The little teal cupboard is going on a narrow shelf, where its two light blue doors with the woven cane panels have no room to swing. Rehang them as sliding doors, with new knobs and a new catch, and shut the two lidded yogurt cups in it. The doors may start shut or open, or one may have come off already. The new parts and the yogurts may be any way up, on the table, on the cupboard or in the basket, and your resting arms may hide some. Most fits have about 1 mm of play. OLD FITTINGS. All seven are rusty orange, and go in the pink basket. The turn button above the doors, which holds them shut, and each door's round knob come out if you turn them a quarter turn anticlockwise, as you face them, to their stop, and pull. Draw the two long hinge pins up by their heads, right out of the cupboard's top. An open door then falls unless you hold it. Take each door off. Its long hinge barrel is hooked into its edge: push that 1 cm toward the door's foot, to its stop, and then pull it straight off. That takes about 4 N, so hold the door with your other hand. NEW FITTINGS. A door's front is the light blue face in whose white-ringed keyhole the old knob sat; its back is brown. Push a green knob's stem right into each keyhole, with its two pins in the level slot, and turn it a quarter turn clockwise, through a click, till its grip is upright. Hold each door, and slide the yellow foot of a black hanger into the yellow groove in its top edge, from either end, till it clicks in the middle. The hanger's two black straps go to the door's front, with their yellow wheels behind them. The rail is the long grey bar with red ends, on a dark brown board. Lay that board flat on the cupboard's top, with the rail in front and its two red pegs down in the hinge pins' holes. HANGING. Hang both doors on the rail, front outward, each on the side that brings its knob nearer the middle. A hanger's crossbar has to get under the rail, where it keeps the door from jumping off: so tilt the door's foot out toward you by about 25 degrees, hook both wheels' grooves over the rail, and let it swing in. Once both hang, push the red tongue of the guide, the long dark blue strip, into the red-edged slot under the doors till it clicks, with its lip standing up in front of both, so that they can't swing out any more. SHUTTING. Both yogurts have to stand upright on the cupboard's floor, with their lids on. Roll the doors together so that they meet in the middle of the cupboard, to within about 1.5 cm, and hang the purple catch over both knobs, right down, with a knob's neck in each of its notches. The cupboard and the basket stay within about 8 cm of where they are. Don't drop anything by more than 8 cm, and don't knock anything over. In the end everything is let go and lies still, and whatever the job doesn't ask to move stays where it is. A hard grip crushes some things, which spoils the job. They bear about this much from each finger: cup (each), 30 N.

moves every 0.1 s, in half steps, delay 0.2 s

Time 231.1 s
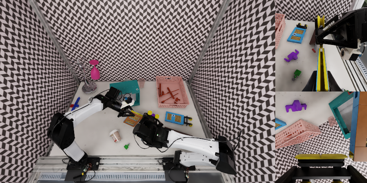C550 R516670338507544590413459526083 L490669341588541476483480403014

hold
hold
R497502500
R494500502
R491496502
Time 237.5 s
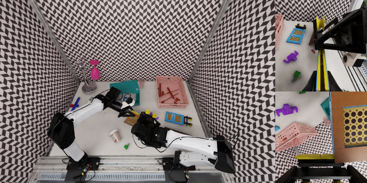C550 R511668339503542591416452524083 L490669340588541475481481404014

R525514495494502481490 L498496504
R519510497495502485490 L500496503
R514508498497502490490 L500494503
R508504501498502494490 L498494501
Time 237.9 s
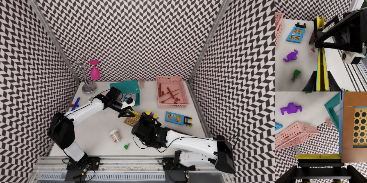C550 R513669339505543590413457525083 L490669340587542475482480404014

L500492503
R494504500 L501490502502500493490
R490506498 L506486500503502492490
R490506498 L506484500503502492490
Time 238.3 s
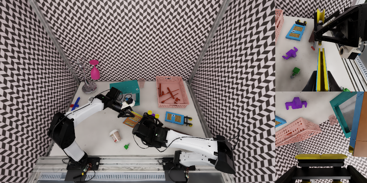C550 R516669339509542590412461527083 L489670340586544475483478404014

R490506498 L504486499503502492490
R490506498 L503488497502502493490
R490506498 L503488495500502494490
R490504498 L502490493
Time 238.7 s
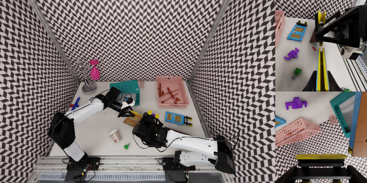C550 R516669339509542590412461527083 L490670341587543476483481403014

R492502499 L499494493
R494500500 L499494493
R496498501 L499494496
R497496500 L500494497
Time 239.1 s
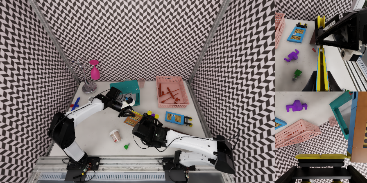C550 R515670339508544590412461527083 L490669341588542476482481403014

R498496501 L499494498
L499494498
L499494498
hold
hold
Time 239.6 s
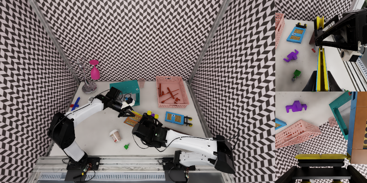C550 R515670339508544590412460527083 L490669341588541475482481404014

hold
hold
R497498500503498500490
R496496498
R496496498
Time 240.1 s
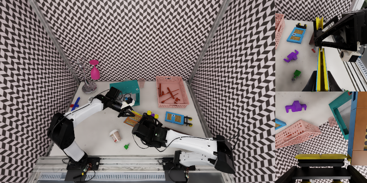C550 R515670339508544590412460527083 L490669341588541476482481404014

R500496497
R500496497
R500496497
R502496499
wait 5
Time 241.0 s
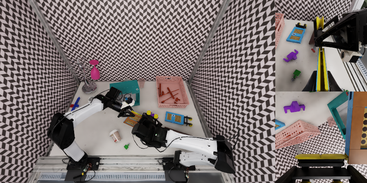C550 R514670339507543590413459526083 L490669340588541475482480404014

hold
hold
hold
hold
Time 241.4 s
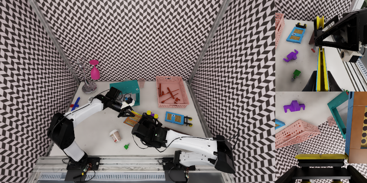C550 R514669339507543590413459526083 L490669340588541475482480404014

hold
R496498501
R492498499
R487496500
R484496500
R484498503
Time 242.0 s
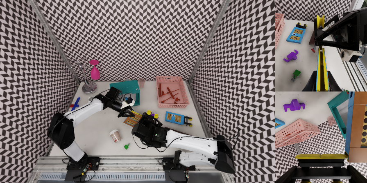C550 R514669339507543590412460526083 L490669340588541475482480404014

R485498505
R490500503
R493502501
R496504501
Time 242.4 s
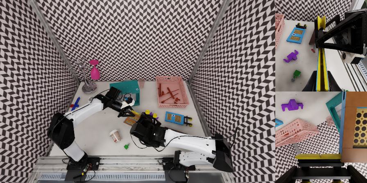C550 R512668339507543590412461525083 L490668340588541475482481404014

R496504501
R496504501
R496504501
R496504501
hold
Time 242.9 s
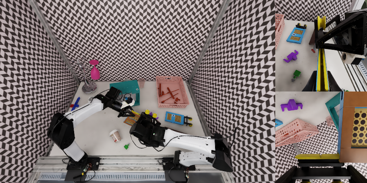C550 R512668339507542590412460526083 L490668340588541475482481404014

hold
hold
hold
R490498501498500504490
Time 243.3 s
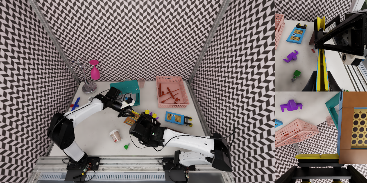C550 R512668339508542590412460526083 L490668340588541475482481404014

R481494503501500507490
R473488505501498510490
R470486505502498512490
R465484506502498512490
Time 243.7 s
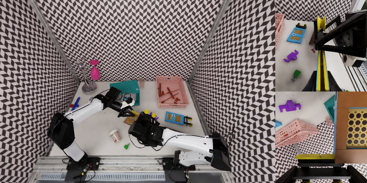C550 R510667339507542590413459526083 L490668341588541475482481404014

R464484507502500512490
R461482510501500510490
R461482510499500508490
R458480509499498508490
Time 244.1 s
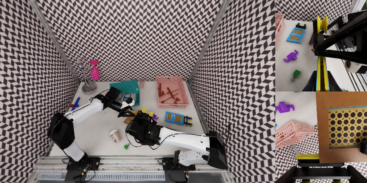C550 R506665341506541591414456526083 L490668340588541475482480404014

R460480508501498510490
R465484506501498510490
R470484505501498510490
R470484505499498508490
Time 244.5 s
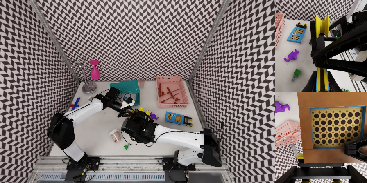C550 R501663342507541591414457526083 L490669341588542476483481403014

R467484505499498508490
R463484506499498511490 L503504500
R461486507500498513490 L504506499
R460486505500498516490 L504508499
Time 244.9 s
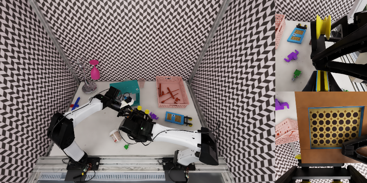C550 R500662343509541591412460527083 L489668341588540476482480404014

R461486504500498518490 L506506498
R463488506501496520490 L506508498
R464490504503496521490 L507508496
R464490504503496521490 L507510496
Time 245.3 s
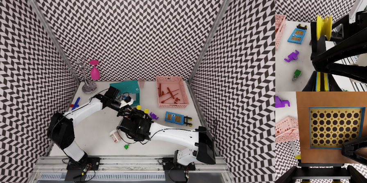C550 R499661343511542590411463528083 L488668342589539476483479404014

R464490504503496521490 L507508496
R464490504503496521490 L507508496
R464490504503496521490 L507508496
R464490504503496521490 L506508498
R464490504503496521490 L507508496
R464490504503496521490 L507508496
R464490504503496521490 L506508498
R464490504503496521490 L506508498
R464490504503496521490 L507508496
R460488505502496524490 L507508496
R454486508502498524490 L507508496
R453484506504498526490 L506508498
R447482509503498529490 L507508496
R445480510503498531490 L507510496
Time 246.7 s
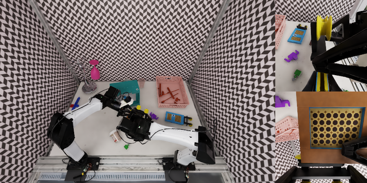C550 R499661343511542590411464528083 L488667342589539476483479404014

R444480508505498533490 L509510495
R446482507505496533490 L509510495502500506490
R447482509503496534490 L510510494502500506490
R447482509504496536490 L512510492502500506490
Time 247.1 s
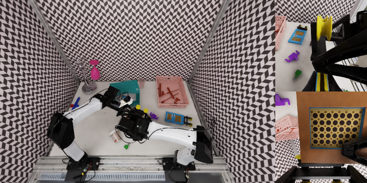C550 R498661344512542590410466528083 L488667342589538476482480404014

R448484507503496534490 L510512494502500506490
R448484507503496534490 L510512494502500506490
R448484507504496536490 L510510494502500506490
R448484507504496536490 L510512494502500506490
R448484507503496534490 L510512494502500506490
R448482507504496536490 L510512494502500506490
R448484507504496536490 L510512494504500507490
R448484507504496536490 L510512494504500507490
R448484507503496534490 L510512494502500506490
R447484509503496534490 L510512494502500506490
R500500500500500500490 L512510492502500506490
L510512494502500506490
L510512494502500506490
L510512494502500506490
L510512494502500506490
R491498502500498506490 L509512495502500506490
